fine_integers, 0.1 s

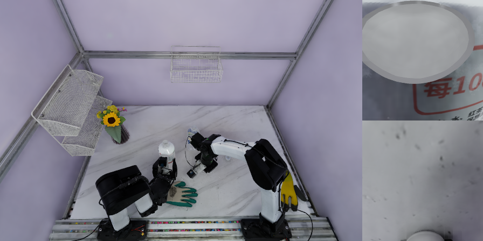R 276 -68 13, -1 1 -100, 77 64 0, 29. L 277 120 120, 99 -12 -9, -12 -99 3, 63. Camera -114 67 882, 64 -2 -77, -1 -100 1
27619,-6825,1308,-13354,-28307,-93,2946,27667,12026,12024,22394,-1046,20521,6279

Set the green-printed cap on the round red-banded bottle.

27879,-6698,2041,-13378,-28366,-166,0,27680,12014,12033,22394,-1046,20521,2230
